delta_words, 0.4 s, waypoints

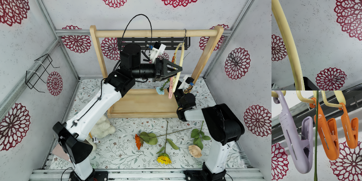R 228 538 559, -26 -36 90, 84 38 39, 1. L 157 317 363, 100 0 0, 1 -86 -50, 37. Camera 798, 0 77 64, 100 0 0

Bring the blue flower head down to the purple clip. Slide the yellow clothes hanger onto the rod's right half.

R close 1 L right 1 down 6 away 10 ccw 2 close 1
